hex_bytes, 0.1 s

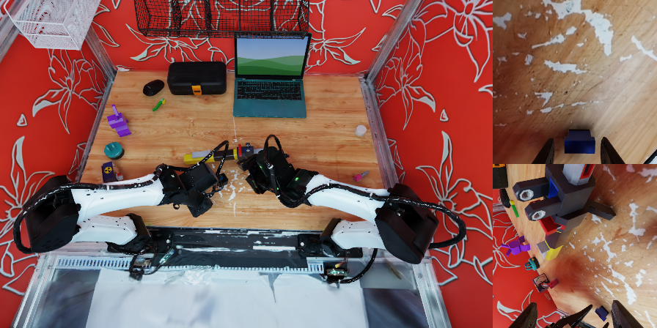R 0 766 368, -61 64 47, 41 76 -50, 62. L -134 839 284, 22 96 15, 55 1 -84, 41. Camera 869, 1 89 46, 100 -1 0

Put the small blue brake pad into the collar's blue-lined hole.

8008008008008008005A1800800800800800800932
